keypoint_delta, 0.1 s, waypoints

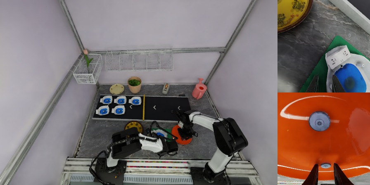R 310 875 284, 2 96 -28, 100 1 9, 25. L 87 868 285, -11 77 62, 84 -26 48, 22. Camera 894, -2 76 65, 100 3 0

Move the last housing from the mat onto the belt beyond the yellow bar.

R500505496505500498496499498 L499500499497502499504499503
